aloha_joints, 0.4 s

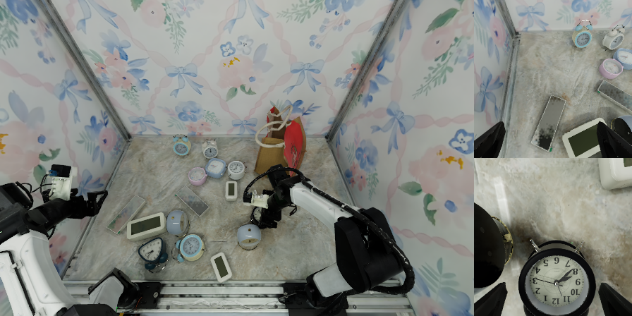R joints 21 91 57 -46 -19 -58, 261 -151 67, 3 35 -94, 98 -17 -4, 91. L joints 47 55 59 -53 39 36, 243 410 260, 80 -5 -59, -7 -100 0, 92. Camera -46 -48 796, 63 0 -78, 0 -100 0
[0.825, 0.956, 1.023, -0.924, 0.684, 0.627, 1.00, 0.359, 1.588, 0.990, -0.807, -0.326, -1.013, 0.99]

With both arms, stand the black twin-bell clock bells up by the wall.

[0.825, 0.956, 1.023, -0.924, 0.684, 0.627, 1.00, 0.369, 1.620, 0.950, -0.725, -0.286, -0.993, 1.00]
